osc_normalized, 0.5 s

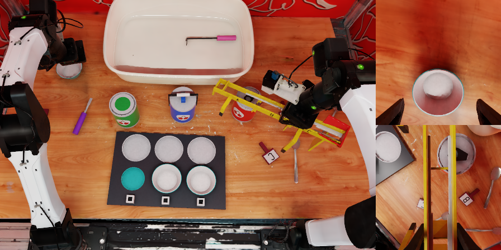R 303 -251 173, 13 22 -97, 85 -53 0, 36. L 513 371 65, 27 7 -96, 25 -97 -1, 87. Camera -12 18 860, 38 -3 -93, 1 -100 3

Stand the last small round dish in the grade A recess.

[0.000, 0.000, 0.000, 0.000, 0.000, 0.000, 1.00, 0.015, 0.005, -0.060, 0.000, 0.000, 0.000, -1.00]
